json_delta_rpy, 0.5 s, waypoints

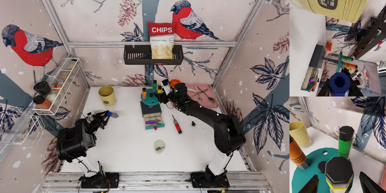R 478 -45 216, 70 62 -36, 66 -75 -1, 65. L 359 300 139, 80 -59 -6, 17 12 98, 26. Camera -131 57 885, 65 0 -76, 0 -100 0

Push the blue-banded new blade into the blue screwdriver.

{"right": {"position": {"x": -48.6, "y": -38.9, "z": 22.7}, "rotation": {"roll": -1.1, "pitch": -1.1, "yaw": 1.1}, "grip": 0.74}, "left": {"position": {"x": -0.1, "y": -0.1, "z": 0.2}, "grip": 0.00}}
